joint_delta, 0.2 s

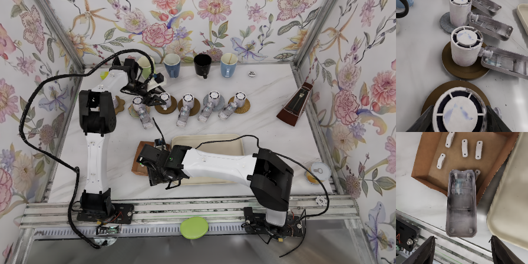R joints 74 107 82 -44 4 53, 128 104 92, 16 31 -94, 37 -90 -24, 65. L joints -2 144 121 -57 54 74, 506 157 58, 7 -81 -58, -99 -13 6, 53. Camera -137 -41 878, 50 3 -87, 7 -100 0

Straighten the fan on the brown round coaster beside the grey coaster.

R497504503501496499501 L500500500500500500490
